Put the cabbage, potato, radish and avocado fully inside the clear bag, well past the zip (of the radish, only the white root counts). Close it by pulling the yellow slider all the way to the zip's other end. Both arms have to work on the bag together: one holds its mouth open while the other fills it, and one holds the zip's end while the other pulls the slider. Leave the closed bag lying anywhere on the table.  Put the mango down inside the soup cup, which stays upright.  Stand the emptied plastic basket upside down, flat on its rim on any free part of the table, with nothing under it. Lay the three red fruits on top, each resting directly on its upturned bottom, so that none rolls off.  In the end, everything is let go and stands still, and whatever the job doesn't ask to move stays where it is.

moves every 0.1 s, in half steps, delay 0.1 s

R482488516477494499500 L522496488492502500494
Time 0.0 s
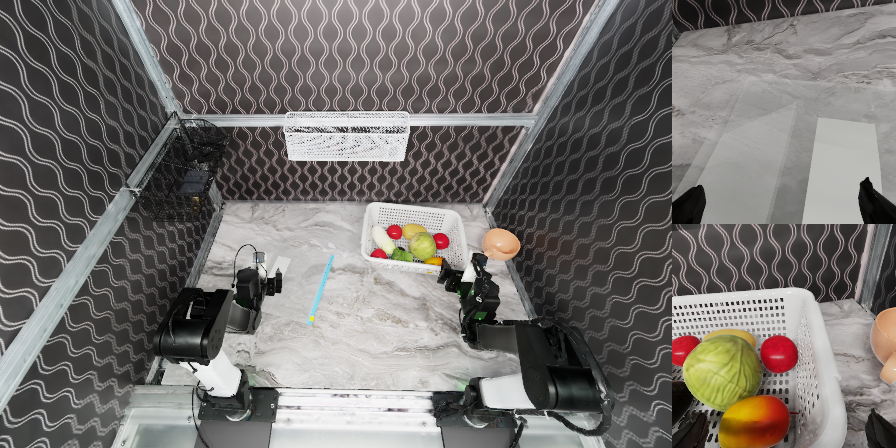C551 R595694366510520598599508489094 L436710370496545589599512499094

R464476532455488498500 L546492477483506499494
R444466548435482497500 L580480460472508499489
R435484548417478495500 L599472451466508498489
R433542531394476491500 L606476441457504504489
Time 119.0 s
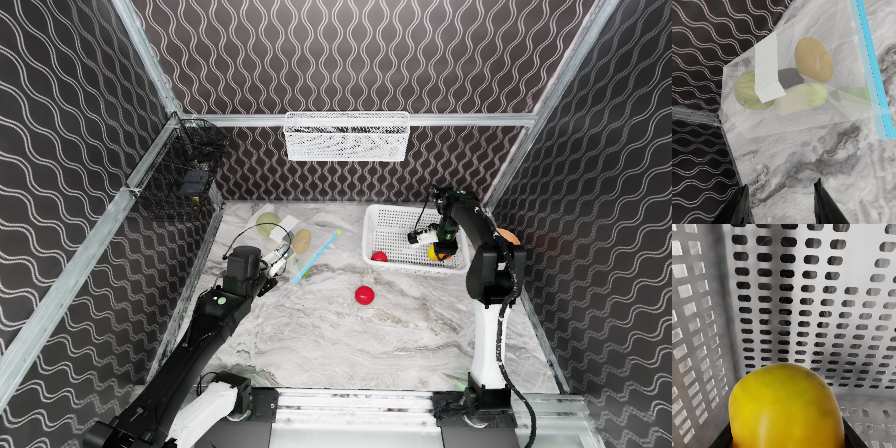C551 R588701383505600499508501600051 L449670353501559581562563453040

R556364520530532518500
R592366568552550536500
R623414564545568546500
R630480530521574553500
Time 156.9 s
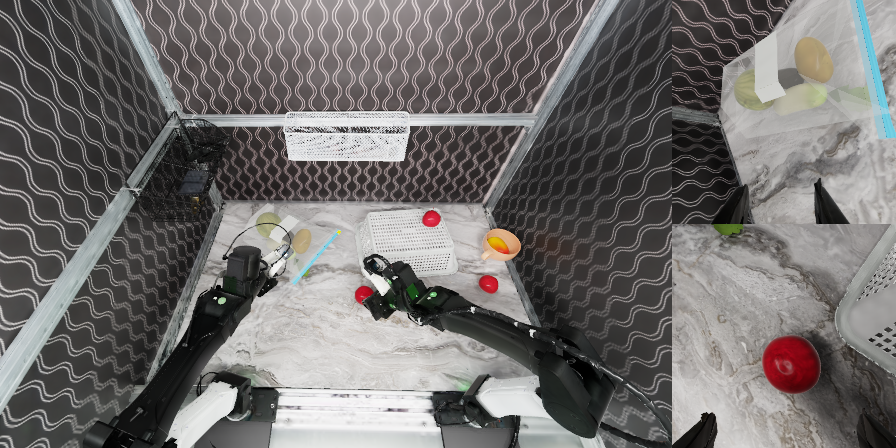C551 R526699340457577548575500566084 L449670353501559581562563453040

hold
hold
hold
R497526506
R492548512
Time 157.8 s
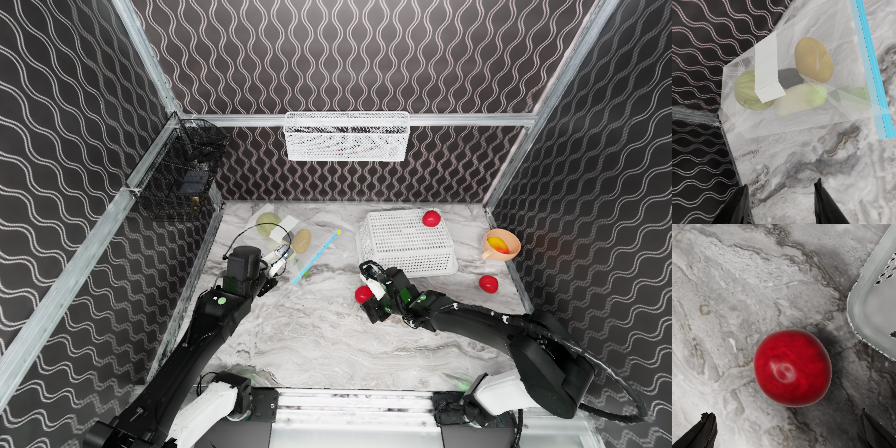C551 R525713342459579546575500566084 L449670353501559581562563453040

R467542544507500505500
R467540544506500503500
R473522536504500504500
R479500530507500505500
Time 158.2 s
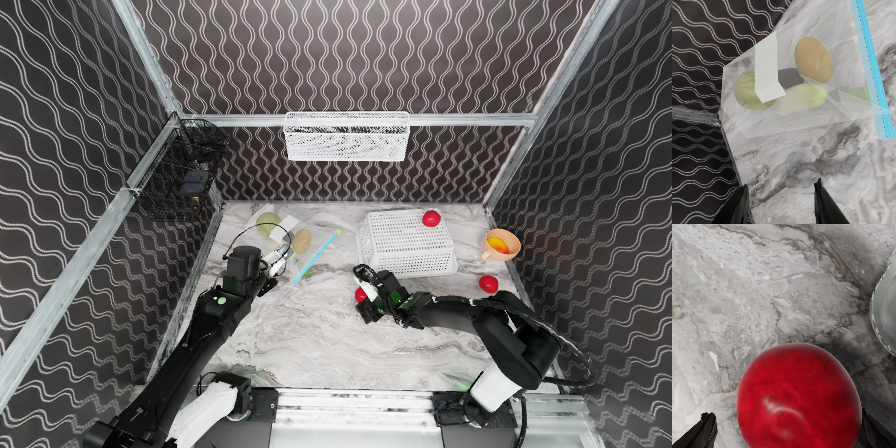C551 R522721345460579546575500566084 L449670353501559581562563453040

R485484525508500506500
R486486521504500504500
R491490517503500503495
R492492515503500503495
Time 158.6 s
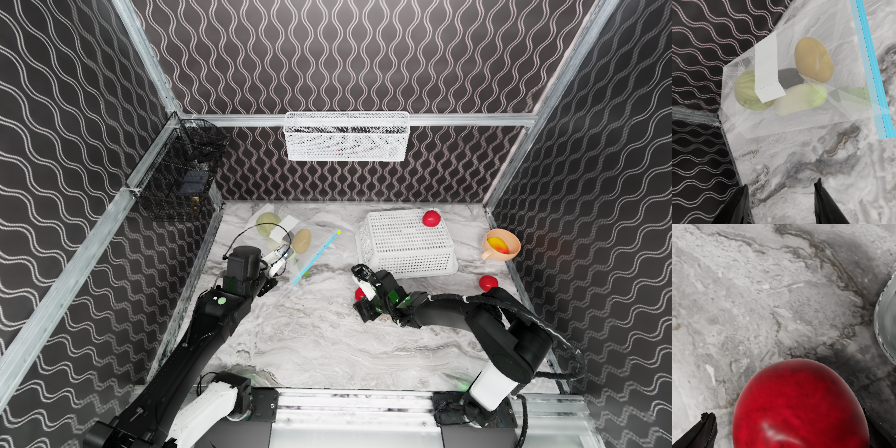C551 R520720347458577548575500566083 L449670353501559581562563453040

R494498511501500501492
R498504504500500500492
R499504501499498499492
R500502500499498499492
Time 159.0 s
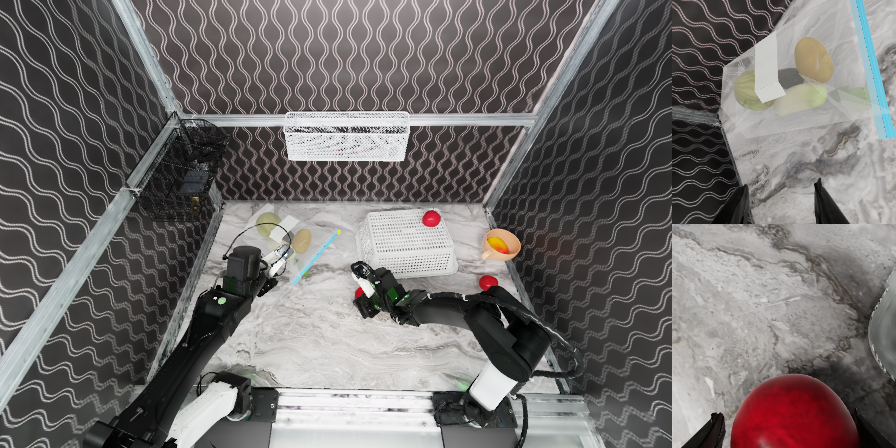C551 R520720349458577548576500565071 L449670353501559581562563453040

R499500501500500500492
R501502499499500499492
R502504496499500499492
R502502496499500499492
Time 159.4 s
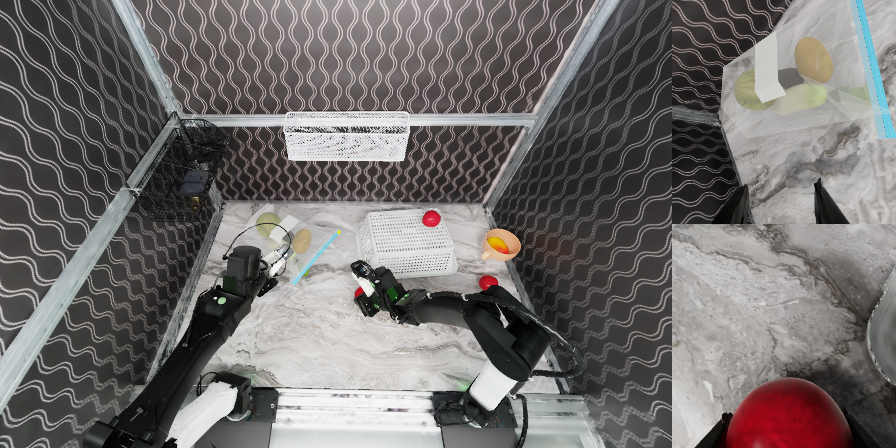C551 R519720349458576549576500565061 L449670353501559581562563453040

R502504496499500499492
R502504496499500499492
R502502496499500499492
R502502496499500499495
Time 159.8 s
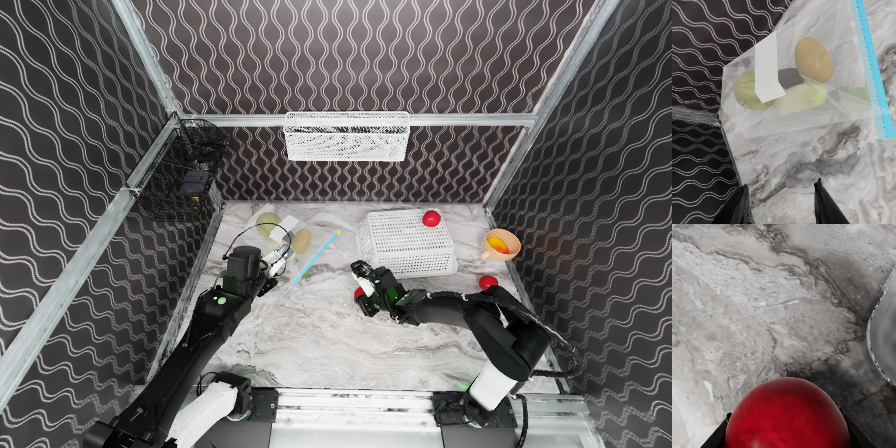C551 R519720349458576549576500565058 L449670353501559581562563453040

R503502497499500499506
R503502497
R503502497
R500502497
hold
R503472497
R506440495
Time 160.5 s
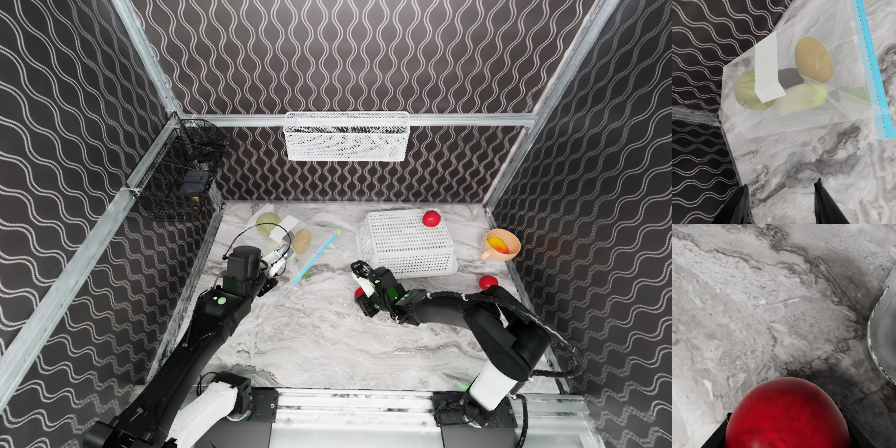C551 R520720349458577548576500565058 L449670353501559581562563453040

R507398493
R506360495
R511342515
R521348527499498501500
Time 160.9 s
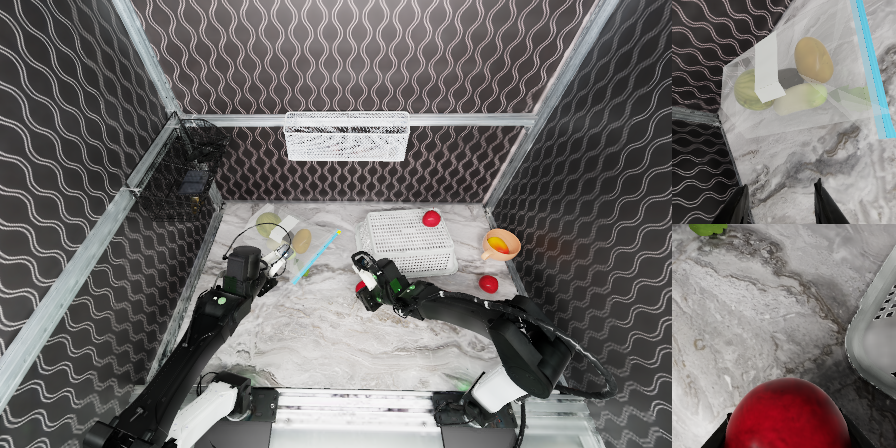C551 R519701350457575550576500565058 L449670353501559581562563453040

R545398564493496495500
R562442595490490492500
R568482617489484491500
R561504620488478492500
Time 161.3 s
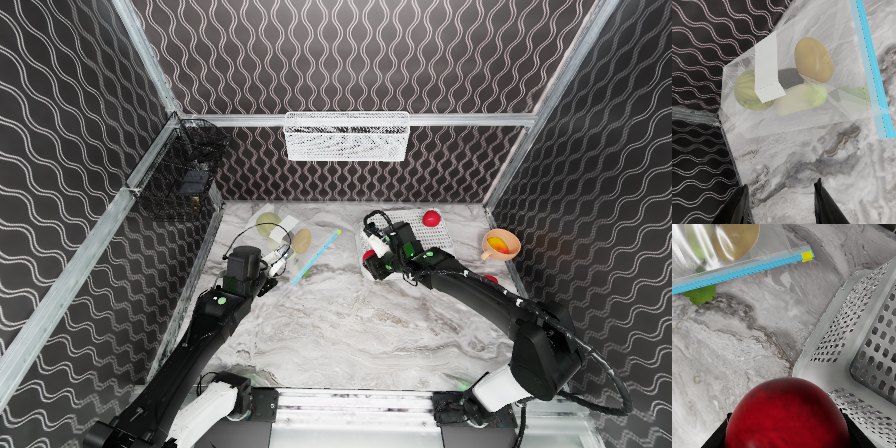C551 R529685368459575552578500562058 L449670353501559581562563453040

R551496619490474495500
R544476620497472500500
R541458619500472503500
R540452615501472504500
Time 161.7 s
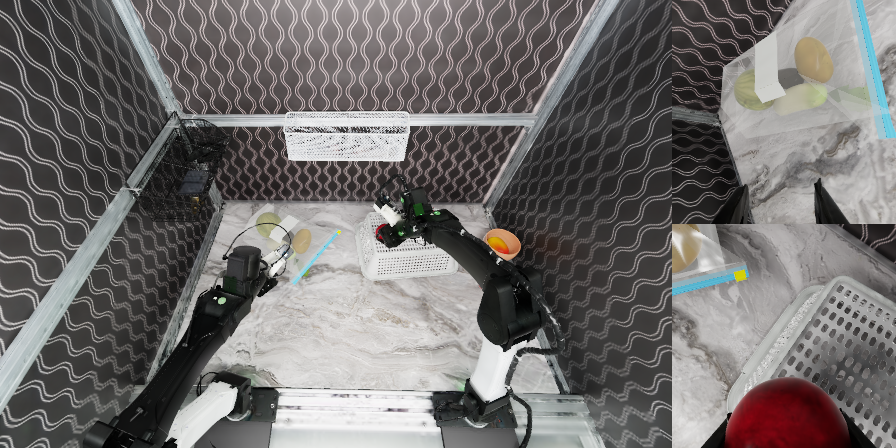C551 R539682393458577548575499566058 L449670353501559581562563453040

R529496579498474504500
R516544542494478503500
R501578499490482501500
R486576491493486501500
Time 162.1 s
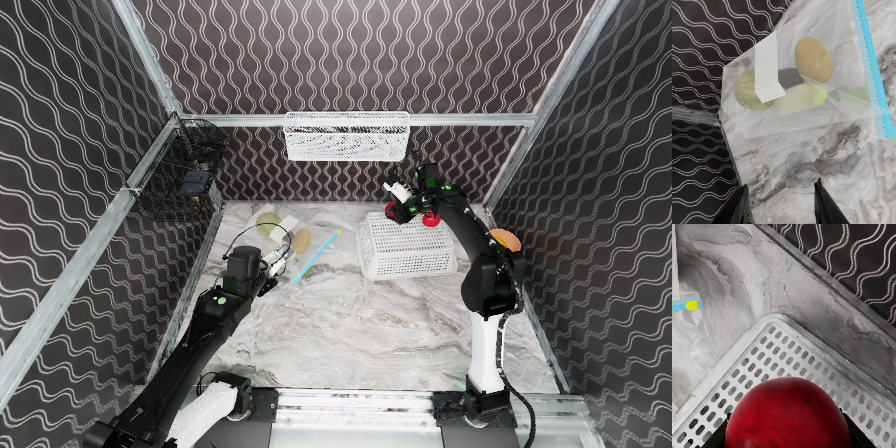C551 R546684406456577546571499570058 L449670353501559581562563453040

R482560492497488503500
R483540502504490504500
R483518508508492506500
R484512506507492505500
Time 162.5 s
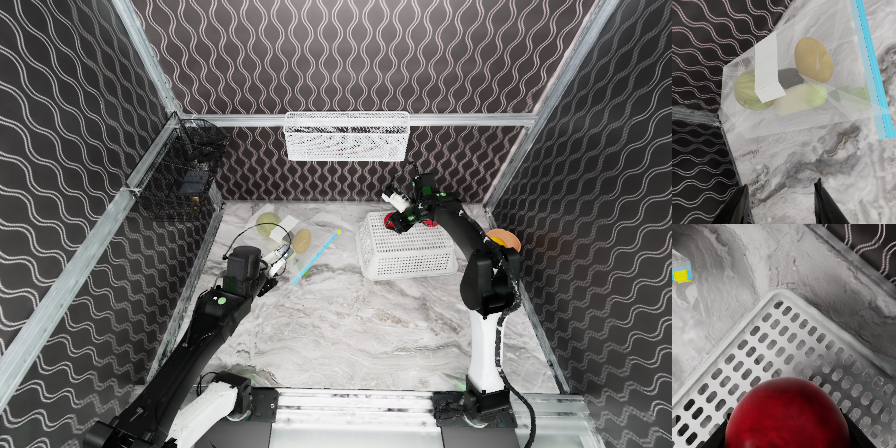C551 R546692404456579542570501572058 L449670353501559581562563453040

R484502506505492506500
R484500503505492506500
R486500502504494504520
R486502502504494504520
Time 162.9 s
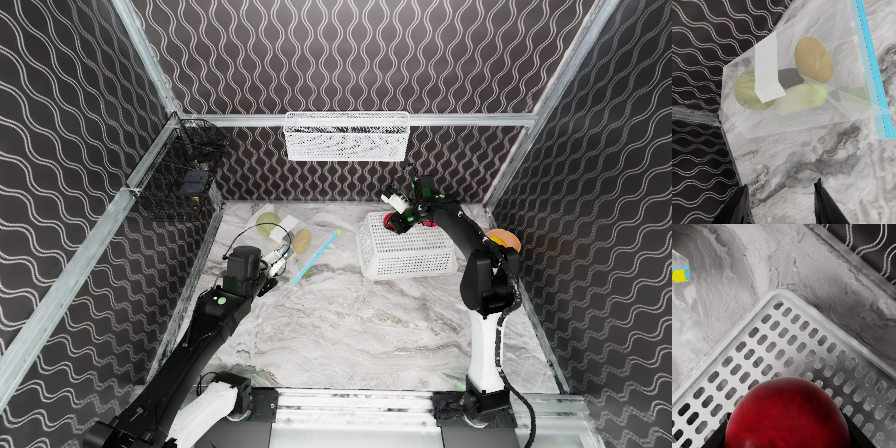C551 R546692405455578543569501572064 L449670353501559581562563453040

R487502501503494503513
R490504498
R493504498
R494504497
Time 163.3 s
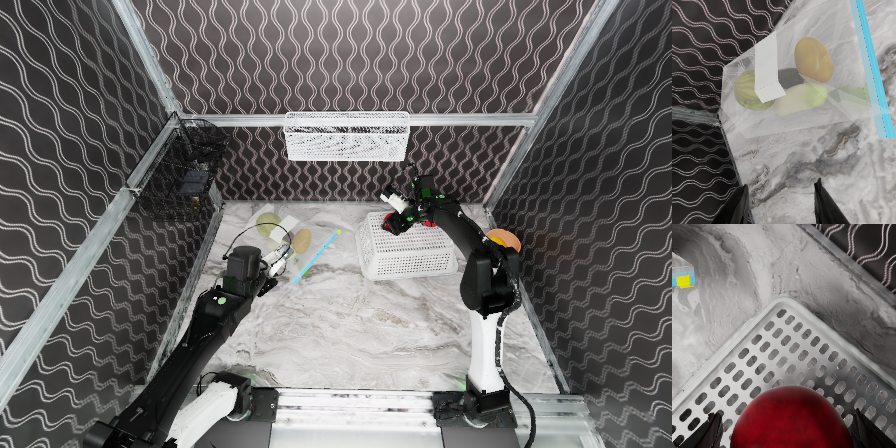C551 R545692405452577543568501574077 L449670353501559581562563453040

R502476493
R506446489
R515408484499504501507
R524376481500506500507
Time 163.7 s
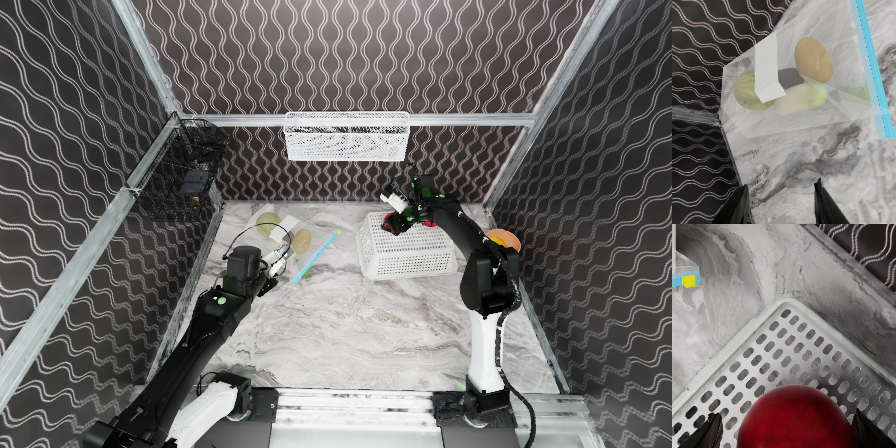C551 R545690405452577542567501574078 L449670353501559581562563453040

R569414448497528500500
R612462412493550498500
R647510385489568497500
R664504407502580496500
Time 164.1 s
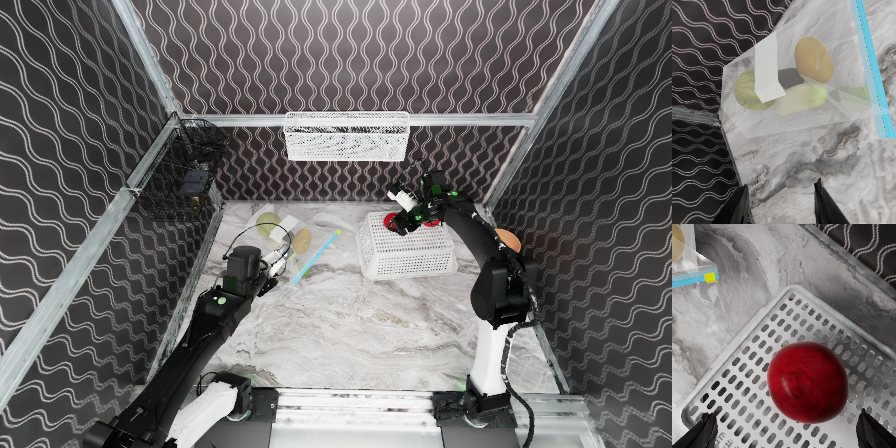C551 R554685390458581541576506565083 L449670353501559581562563453040

R663494433513582496500
R660496436514584495500
R660500436516584494500
R661504430516582494500
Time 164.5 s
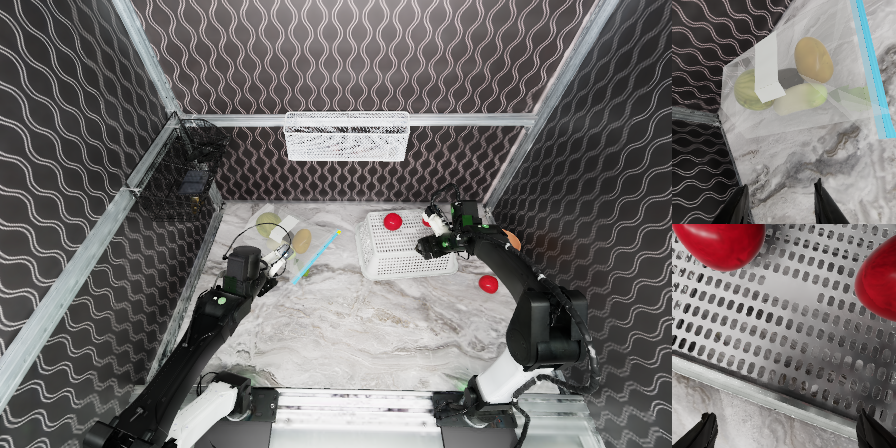C551 R575690376475582551593504537083 L449670353501559581562563453040

R662508426516582494500
R662508423516582494500
R659510423516580494500
R657512423515578492500
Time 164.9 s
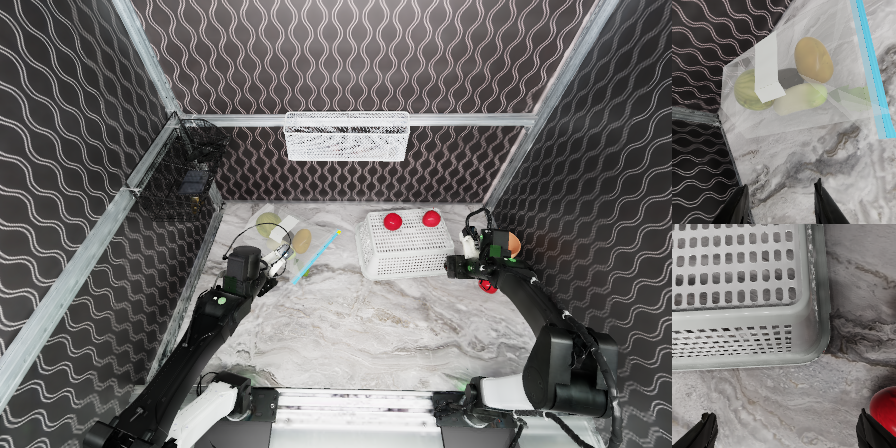C551 R597697361498582558600502501083 L449670353501559581562563453040

R636506433515568492500
R617502445515558492500
R578488470513540491500
R550480490512526492500
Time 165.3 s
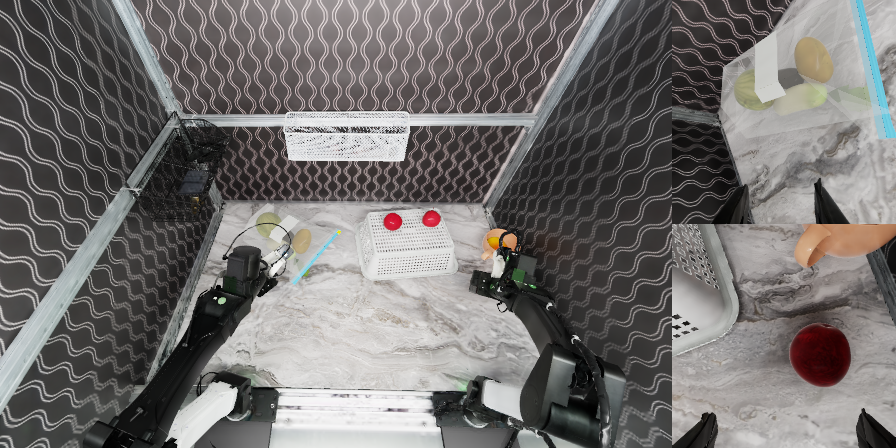C551 R617703348518580557595502468083 L449670353501559581562563453040

R530474503510516493500
R522476504509512495500
R520478501507512493500
R518480499506512495500
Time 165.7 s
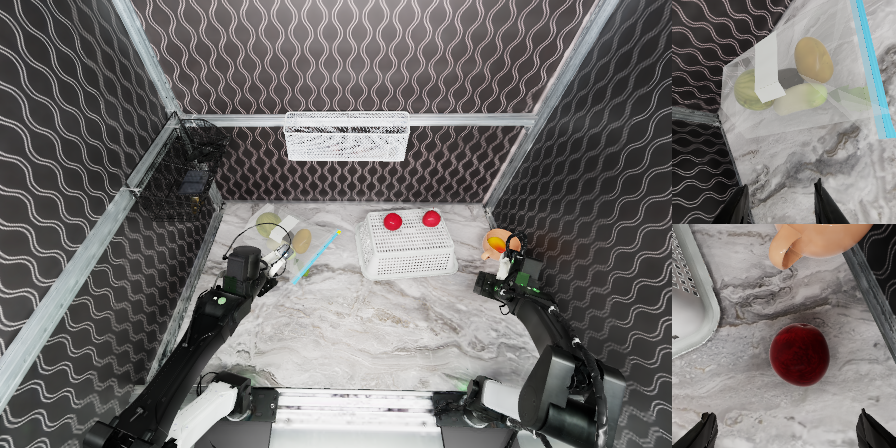C551 R618702349520579558594502466083 L449670353501559581562563453040

R516482499506510495500
R513488499504506496500
R508492500
R506498500
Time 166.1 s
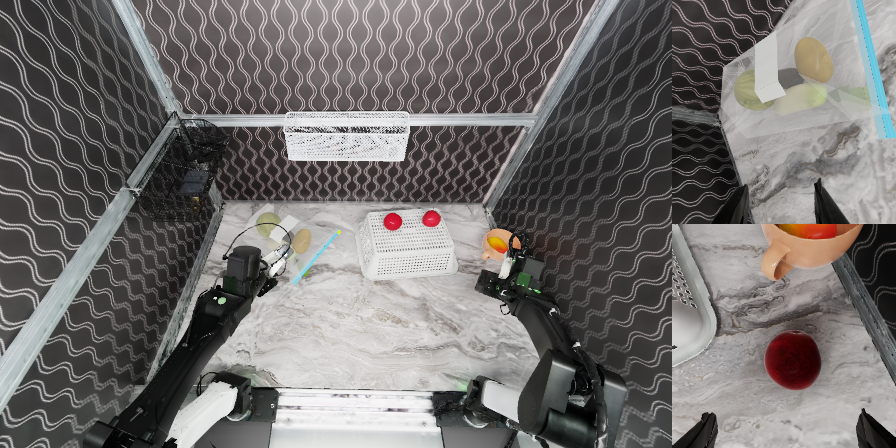C551 R620700349523577560593501463083 L449670353501559581562563453040

hold
hold
hold
hold
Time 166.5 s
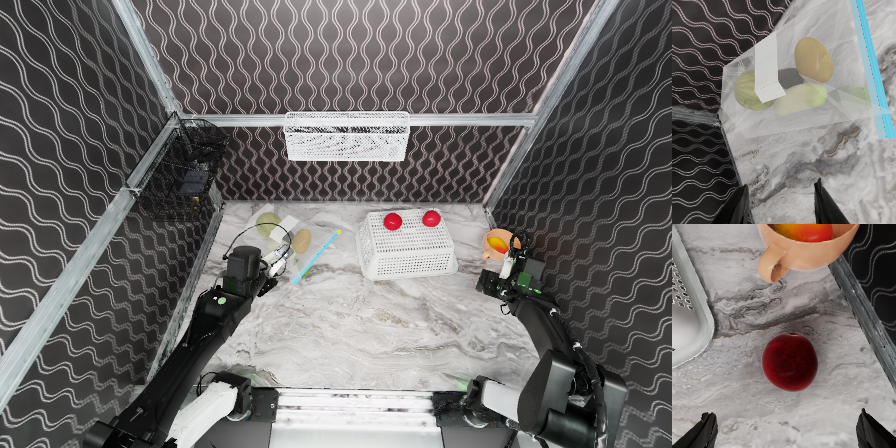C551 R620699349524577560593500462083 L449670353501559581562563453040

hold
R504524507
R509546513500502500500
R515574522
R516590526
R520576534
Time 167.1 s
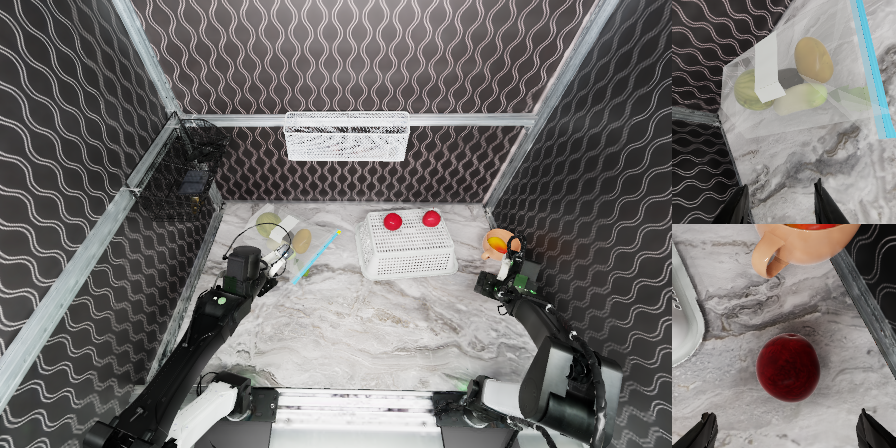C551 R622709351524578558592500462083 L449670353501559581562563453040

R521558541
R522544545506500497500
R520542546
R515526535
